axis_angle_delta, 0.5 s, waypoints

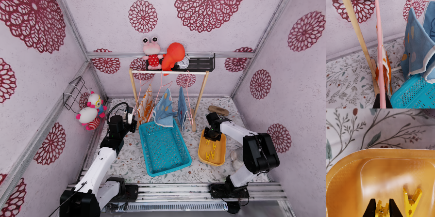R 310 -255 54, 19 -4 -98, -32 -95 -2, 18. L 352 238 245, 90 -25 -36, -31 -94 -14, 3. Camera -129 63 896, 64 0 -76, -1 -100 0

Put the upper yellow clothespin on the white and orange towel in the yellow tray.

right position: -0.6 -0.4 -1.1; rotation: -0.50 0.79 -0.35 2.7; gripper: 1.3
left position: 0.0 -0.3 -0.1; rotation: 0.03 -0.16 -0.99 1.1; gripper: 0.0
